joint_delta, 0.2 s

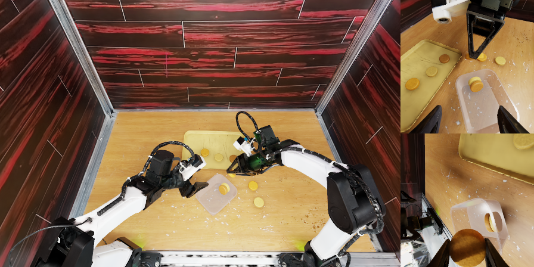R joints 21 98 65 -33 -45 18, 297 -57 128, -2 76 -65, 24 -63 -74, 40. L joints -28 69 35 -1 32 21, 256 65 161, 35 -79 -50, -91 -41 2, 64. Camera -116 57 885, 62 1 -78, 1 -100 -1

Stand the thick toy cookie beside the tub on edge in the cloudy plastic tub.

R502501509489442464494 L367606529637338385500
